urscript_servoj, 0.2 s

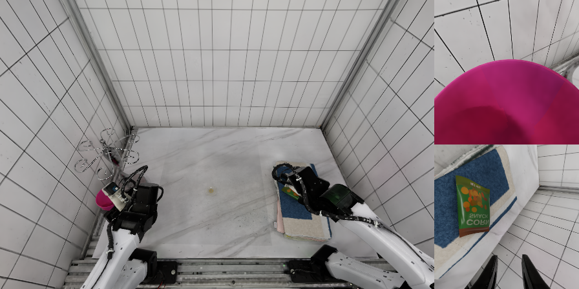R joints 34 56 53 -61 44 -37, 236 -284 219, 65 -39 -65, 57 -32 76, 27. L joints -10 42 28 -38 -64 -43, 190 425 186, 41 84 -35, 87 -47 -11, 77. Camera -126 63 879, 65 -1 -76, -1 -100 0
servoj([0.5943, 0.9709, 0.9317, -1.0654, 0.7659, -0.6443]) # right
rq_move(180) # right
servoj([-0.1735, 0.7386, 0.4882, -0.6658, -1.1246, -0.7440]) # left
rq_move(39) # left

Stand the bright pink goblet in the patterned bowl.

rq_move(178) # right
servoj([-0.1755, 0.7380, 0.4663, -0.6518, -1.1290, -0.7520]) # left
rq_move(59) # left
